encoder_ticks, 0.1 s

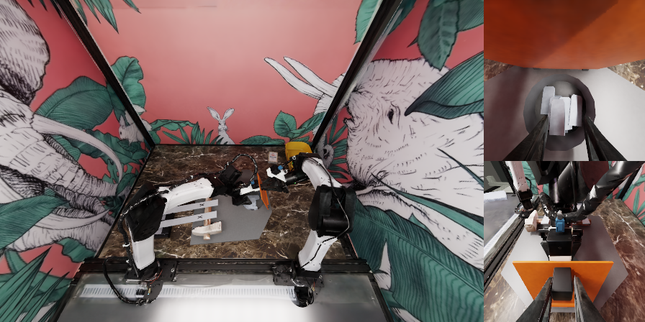R joints -3 110 88 -87 -62 -112, 317 -171 186, -10 89 -45, 99 12 0, 24. L joints -45 114 81 -22 23 28, 300 -95 90, 7 -66 -75, -99 -13 3, 46. Camera -43 -67 796, 64 1 -77, 3 -100 1
2019,3296,3044,1061,1341,779,24,1540,3342,2971,1794,2312,2371,46

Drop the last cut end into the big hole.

2019,3296,3044,1061,1341,779,10,1541,3332,2967,1805,2315,2370,47
